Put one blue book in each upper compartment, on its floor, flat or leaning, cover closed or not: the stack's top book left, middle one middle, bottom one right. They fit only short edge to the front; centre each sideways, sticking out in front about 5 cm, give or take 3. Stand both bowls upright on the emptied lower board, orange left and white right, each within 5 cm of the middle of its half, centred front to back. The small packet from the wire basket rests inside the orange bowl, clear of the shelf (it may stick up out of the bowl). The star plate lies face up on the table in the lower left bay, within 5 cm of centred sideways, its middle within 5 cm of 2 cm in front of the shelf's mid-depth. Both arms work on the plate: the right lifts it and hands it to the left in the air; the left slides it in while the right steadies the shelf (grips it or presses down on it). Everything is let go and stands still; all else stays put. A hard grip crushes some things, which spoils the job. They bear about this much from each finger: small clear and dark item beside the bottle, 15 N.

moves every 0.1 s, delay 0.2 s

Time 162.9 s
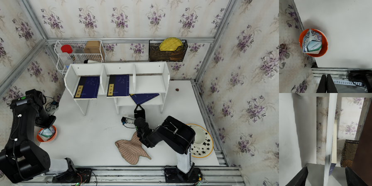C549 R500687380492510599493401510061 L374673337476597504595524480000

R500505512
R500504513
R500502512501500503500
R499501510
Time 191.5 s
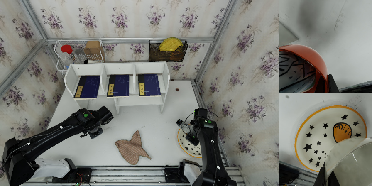C549 R579692329518597516568476569004 L435683339474590536555544429004

L525496504506507507496
L534495505506510507496
L523497504505507506496
L522497506506507506496
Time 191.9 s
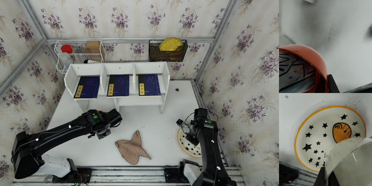C549 R579692329519597516568475569004 L449681340478588543544548424004

L525496507507508506496
L535495508508512507496
L540496510508514506496
L539496512508514506496
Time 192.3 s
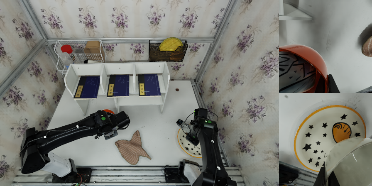C549 R579692329519597516568475569004 L459679340482586548536551422004

L537495513509513505496
L537495518509515505496
L537496521510517504496
L530497521509515504496
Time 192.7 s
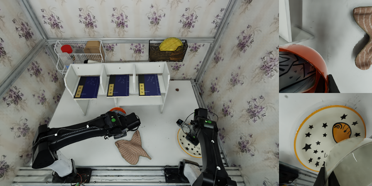C549 R579692329519597516568475569004 L473678342489583554524555420004

L522499530508513504496
L516500540508512505496
L510501538507510505496
L502503543505506505496
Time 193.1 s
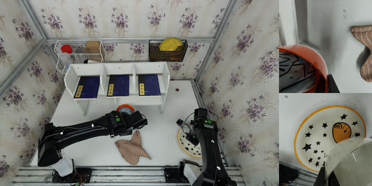C549 R579692329519597516568475569004 L482677347498580560512560421004

L498504544502504506496
L499505538501503505496
L499506536501502504496
L501507529501503503496
